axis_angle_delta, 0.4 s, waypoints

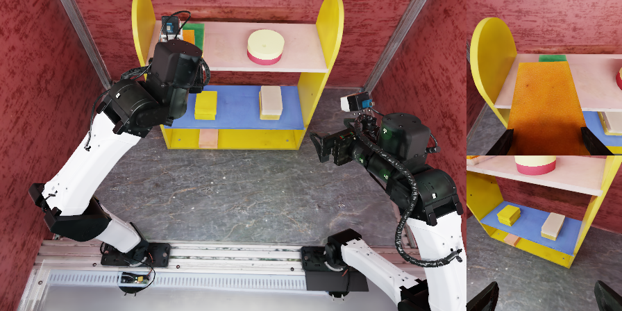R 210 -209 401, 82 38 -42, 42 -91 0, 90. L 320 143 490, 95 7 -31, 7 -100 -2, 56. Camera -191 22 923, 53 -1 -85, 2 -100 2

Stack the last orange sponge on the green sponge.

right position: 0.0 0.1 0.0; rotation: 0.13 0.99 0.08 0.4; gripper: 9.1
left position: 6.3 -0.9 0.7; rotation: -0.26 -0.25 -0.93 3.1; gripper: 4.6
